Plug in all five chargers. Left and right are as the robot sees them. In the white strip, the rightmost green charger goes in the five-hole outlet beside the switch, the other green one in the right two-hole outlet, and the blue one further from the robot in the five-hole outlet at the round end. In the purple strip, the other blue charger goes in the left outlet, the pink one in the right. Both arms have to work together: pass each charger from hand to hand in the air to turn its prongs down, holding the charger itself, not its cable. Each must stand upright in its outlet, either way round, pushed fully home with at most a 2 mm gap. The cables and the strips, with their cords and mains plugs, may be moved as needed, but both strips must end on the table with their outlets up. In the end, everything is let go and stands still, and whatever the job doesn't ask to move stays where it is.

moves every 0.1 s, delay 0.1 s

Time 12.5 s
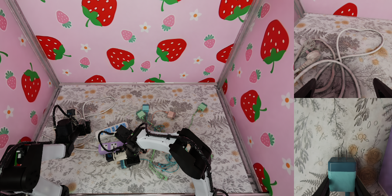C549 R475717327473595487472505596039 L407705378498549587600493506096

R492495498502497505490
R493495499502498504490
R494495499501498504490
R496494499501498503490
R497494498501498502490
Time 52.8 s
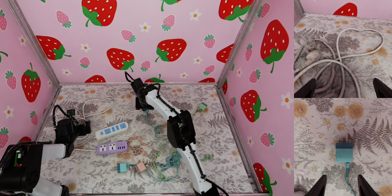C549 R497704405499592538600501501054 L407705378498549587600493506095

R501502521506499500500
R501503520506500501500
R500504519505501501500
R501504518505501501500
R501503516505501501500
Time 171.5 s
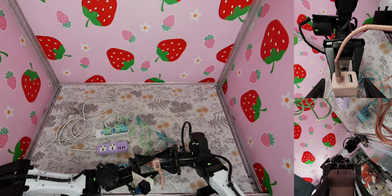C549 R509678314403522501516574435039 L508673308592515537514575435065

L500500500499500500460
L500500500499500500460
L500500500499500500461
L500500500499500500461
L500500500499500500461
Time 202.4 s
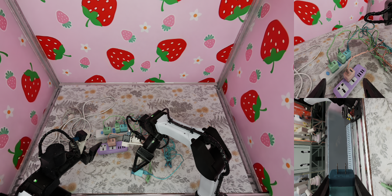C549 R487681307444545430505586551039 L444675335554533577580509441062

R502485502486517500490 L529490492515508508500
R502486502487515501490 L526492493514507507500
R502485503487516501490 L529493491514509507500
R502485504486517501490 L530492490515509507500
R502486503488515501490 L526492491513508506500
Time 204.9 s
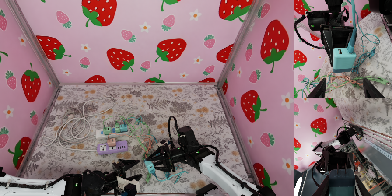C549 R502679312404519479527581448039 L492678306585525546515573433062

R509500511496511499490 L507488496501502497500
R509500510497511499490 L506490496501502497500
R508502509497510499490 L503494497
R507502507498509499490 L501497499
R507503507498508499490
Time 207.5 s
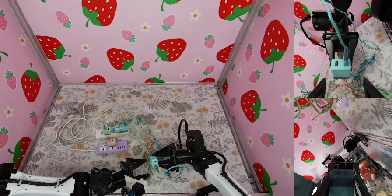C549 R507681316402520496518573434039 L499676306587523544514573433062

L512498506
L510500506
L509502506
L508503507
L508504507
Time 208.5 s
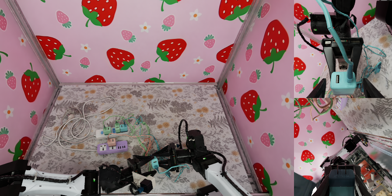C549 R507681316402520496518573434039 L506675309587522544515574434062

L500504503
L500504503
L500503502
hold
hold
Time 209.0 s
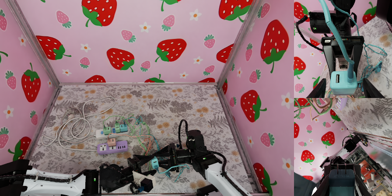C549 R507681316402520496518573434039 L506676310587522544515574434062

hold
L500501500500500501460
L500500500500500500460
L500500500500499500460
L500501499499500501461
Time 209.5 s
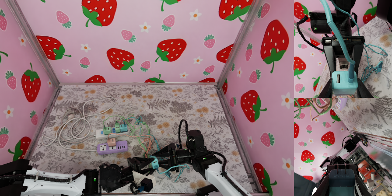C549 R507681316402520496518573434039 L506676310587522544515574434039

L500501499499500501461
L500501499499500501461
hold
hold
hold
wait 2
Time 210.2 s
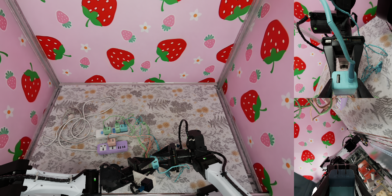C549 R507681316402520496518573434039 L506676310587522544515574434039

hold
hold
hold
hold
hold
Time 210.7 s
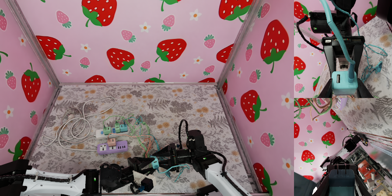C549 R507681316402520496518573434039 L506676310587522544515573434039

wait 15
R499500501500500500519
R499500501500500500519
R500500501500501500518
R500502499 L501495500
R500503499 L501495500
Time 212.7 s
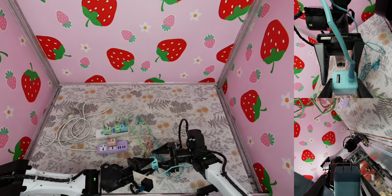C549 R507680317402520496517574435057 L506677310586525544513573433039

R500503498 L501495500
R504502498 L502495500
R507502498 L502495499
R518499501500500498500 L501496499
R527496503501500498500 L500496500500499497490
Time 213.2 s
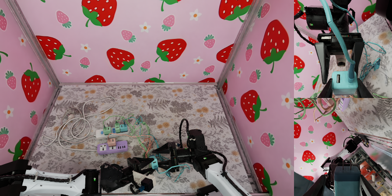C549 R508680318402520498516574435057 L506677310586525545513573433039

R529493511504501495500 L493497501499495495490
R527497513505501492500 L487498503497492493490
R521499514507503489500 L479498505495486490490
R519498520509505487500 L474495508494482487490
R514500515507505489500 L478491509495483487490
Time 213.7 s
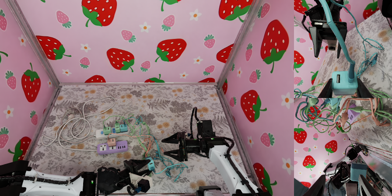C549 R518676329405529509518579442057 L501680310584524549519571432039

R516500521506507488500 L476491512494482487490
R518500526506509488500 L474491513494480486490
R517499524505508489500 L476493510494482488490
R516499524505508490500 L472496510494480487490
R515499523505507490500 L468497512493478486490
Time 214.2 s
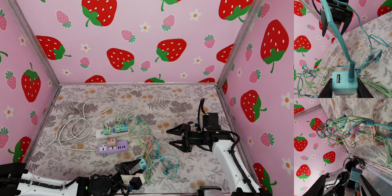C549 R524674340411540523524583450057 L493681311576519562539563433039

R512500517503506492500 L463499513491475485490
R509501511502504495500 L460499514491473484490
R505503504500502497500 L460500515490472483490
R503503501 L458505515490472485490
R502503499 L457510517490472486490
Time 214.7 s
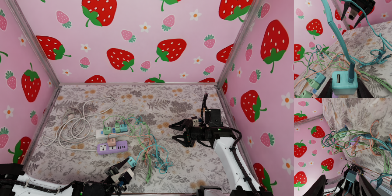C549 R527673345416545531528584453057 L482681313562514577565547440039

R502502499 L456515517491472488490
R501502499 L456520517491472489490
R501502498 L457523516491473490490
R501502498 L456523516491473490490
R501501498 L455522516492473490490
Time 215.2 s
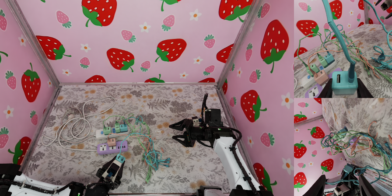C549 R528673345416545531528584453057 L469686318540517590586526457039

L457519515493474490490
L460515515494475491490
L465511512496479494490
L468509510498481497490
L471506509499484499490
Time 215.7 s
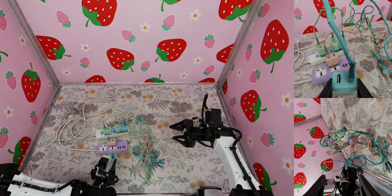C549 R528674345417546530528583452057 L458694322521525594597507477039

L473503509501485500490
L476501508502487501490
L480500507502489502490
L484497505503492503490
L485496505503493503490
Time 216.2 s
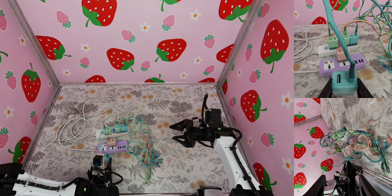C549 R528674345417546530528583452057 L452698324510529595599499490039

L485497505502493504490
L484497506502492504490
L487497505502494505490
L490496504502496506490
L492496503503497507490
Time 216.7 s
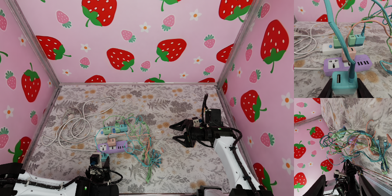C549 R528674345417546530528583452057 L449698325505530595600495496039

L493495502503498507490
L493495502503498507490
L493495502503498507490
L494495502503498507490
L495495502503498506490
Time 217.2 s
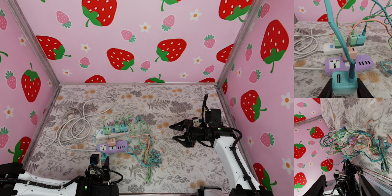C549 R528674345417546530528583452057 L449698325504531595600497497039

L496496502503498504490
L497496502503499502490
L498497501
hold
hold
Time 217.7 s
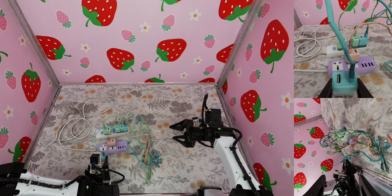C549 R528674345417546530528583452057 L448697325501528596600501499039

hold
hold
hold
hold
hold
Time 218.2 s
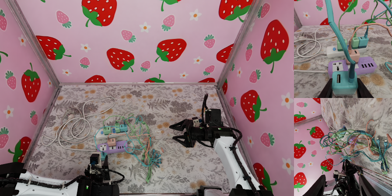C549 R528674345416546530528583452057 L448697325501528596600501499039

L499502500
L499502500
hold
hold
hold
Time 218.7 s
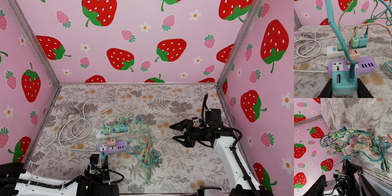C549 R528674345416546530528583452057 L448697325501528596600501498039

L498501507499497500490
L496501514499494499490
L493502525498492499490
L495503529498493498490
L499504529497495498490
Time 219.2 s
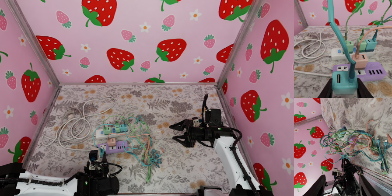C549 R528674345416546530528583452057 L444697331492527596600502508039

L507503526498499497490
L511503522498502497490
L510504518498504497490
L511503515498505496490
L511502513499505496490
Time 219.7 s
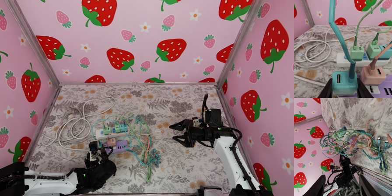C549 R528673345416546530528583452057 L440699340484528594599503516039

L512502511499505496490
L511502510499505496490
L510502510499505496490
L509503510499505496490
L509503508499505497490
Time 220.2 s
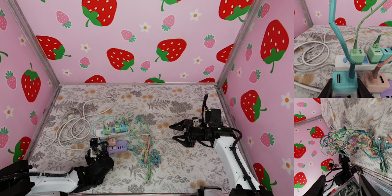C549 R528673345416546530528583452057 L440699343484529594599503516039

L510502505499505496490
L511501503499504496490
L510501502499504496490
L510501502499504496490
L510501502499504496490
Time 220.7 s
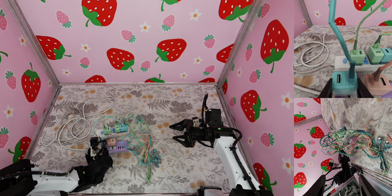C549 R528673345416546530528583452057 L440699344485529595599503515039

L508501502500503497490
L506500502500502498490
L504499501
L502498501
L501498501
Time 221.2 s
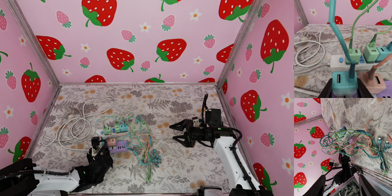C549 R528673345416546530528583452057 L442700345489530595599501511039

L501498501
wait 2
L499497502
L498495504
L498496504
L500497503
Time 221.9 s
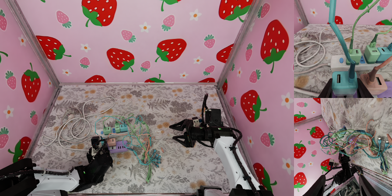C549 R528673345416546530528583452057 L442700345488530595599501512039

L502498501
L502499501
L501501500
L501503500
L501505500
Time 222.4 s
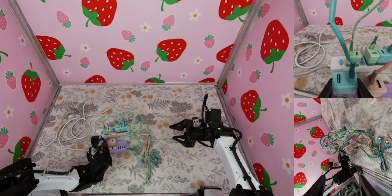C549 R528673345416546530528583452057 L442699346489530595599500512039

L500507500
L499507499
L499506499
L498506498
L497508498
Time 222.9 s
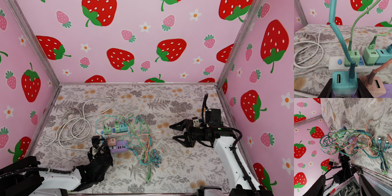C549 R528673345416546530528583452057 L443700346489529595599499512039

L497508497
L496508497
L496507497
L496507497
L496507497
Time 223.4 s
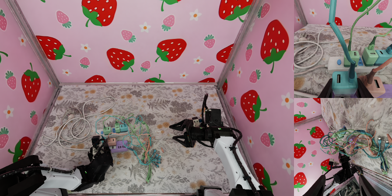C549 R528673345416546530528583452057 L443700347489529595599498512039

L496507497
L496507497
L496507497498500502490
L497507497498500503490
L497507497498500503490
L497507498497500503490
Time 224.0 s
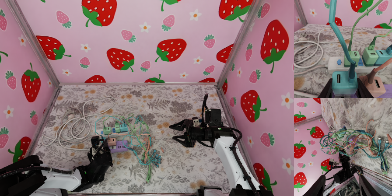C549 R528673345416546530528583452057 L443700347489528595599497512039

L500500500500500500490
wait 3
L500498499500501501490
L500496499
L499495498500502502490
L498494498500502503490
L499492499
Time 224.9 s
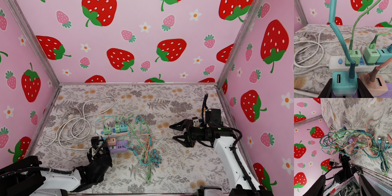C549 R528673345416546530528583452057 L442701346489529595599500511039

L502488502503500498490
L503487503503500497490
L503487503504500496490
L504486504504499495490
L504486504504499495490
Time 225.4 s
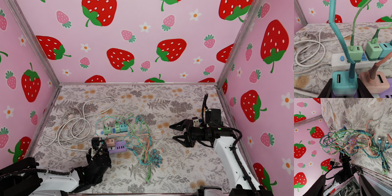C549 R528673345416546530528583452057 L441702345490531594599504509039

L504487504504499495490
L504488504504499496490
L503490504503499496490
L503491504503499496490
L503493503503499497490
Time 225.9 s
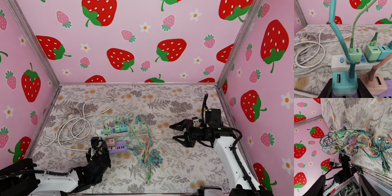C549 R528673345416546530528583452057 L441700345490530595600502510039

L502496501
hold
hold
hold
L500502499
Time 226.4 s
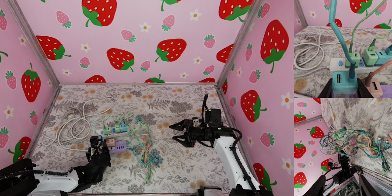C549 R528673345416546530528583452057 L442698346490528596599499511039

hold
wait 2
L499501498
L499500495500499501490
L498500494
L496500493499498501490
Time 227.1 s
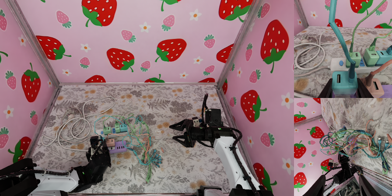C549 R528673345416546530528583452058 L442699346489527596599500511039

L495500495
L496500497
L497501498
L498501499
L498501499
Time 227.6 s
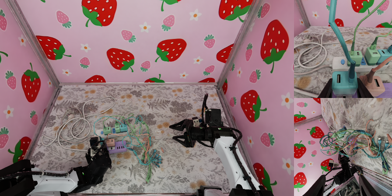C549 R528673345416546530528583452058 L441699344488528595599501513039

hold
hold
hold
hold
hold
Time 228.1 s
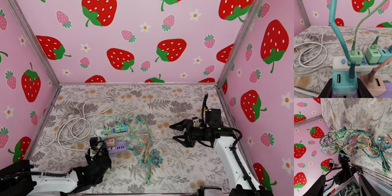C549 R528673345416546530528583452058 L441699344487528595599501513039

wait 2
L499500500
L499499501
L499500501
L500502500
L500503500
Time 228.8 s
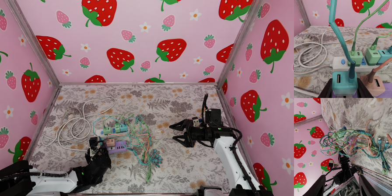C549 R528673345416546530528583452058 L441698344488528595599500513039

L500504500
L500506500
L500507500
L500508500
L499509499
L499509499
L499509499
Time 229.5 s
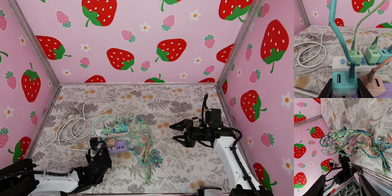C549 R528673345416546530528583452058 L441700345488528595599500513039

L499508499
L499507499
L499506499
L499505499
L499505499
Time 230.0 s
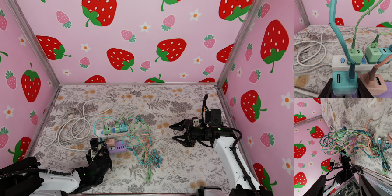C549 R528673345416546530528583452058 L441701345488528595599499513039

L498505499
L498505499
L499504499
L500503500
hold
